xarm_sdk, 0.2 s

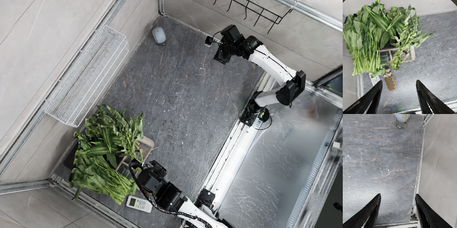R 318 -406 210, 46 -12 -88, 12 -97 20, 70. L 319 265 283, 55 -10 -83, -17 -99 0, 69. Camera 235 199 1312, 11 -19 -98, -86 -50 0
right.set_servo_cartesian([318.3, -405.6, 209.7, 167.0, -25.6, 12.9])
right.set_gripper_position(622)
left.set_servo_cartesian([319.4, 265.1, 283.4, 179.9, -33.8, -9.8])
left.set_gripper_position(613)

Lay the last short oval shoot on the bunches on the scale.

finish()
